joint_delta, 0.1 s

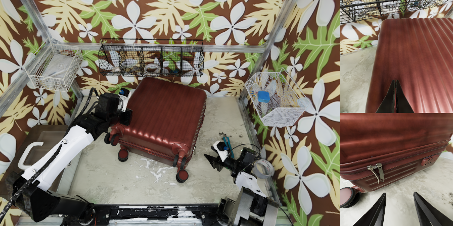R joints -26 67 17 4 -63 -43, 269 -262 102, 66 68 -33, 72 -70 1, 51. L joints -27 82 80 -35 -5 -3, 386 130 277, 73 -27 -63, -35 -94 -1, 0. Camera -110 -55 899, 62 0 -79, 0 -100 1

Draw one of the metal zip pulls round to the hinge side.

R498501505479479489499 L467525540475472473501
